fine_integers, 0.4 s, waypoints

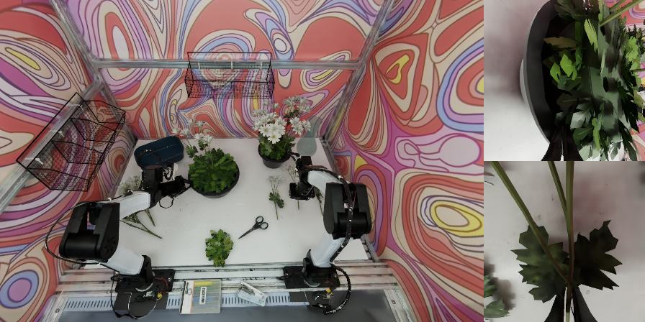R 320 -315 28, 14 -3 -99, -6 -100 2, 5. L 364 175 90, 55 -64 -54, -5 -67 74, 4. Camera -145 -34 857, 64 -2 -77, -2 -100 1
32039,-31547,2802,31051,-977,2237,473,36407,17517,8960,22079,2384,6870,392

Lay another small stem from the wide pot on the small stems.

31082,-31518,2374,31287,-854,1679,192,35181,17878,6982,22683,3028,5974,332
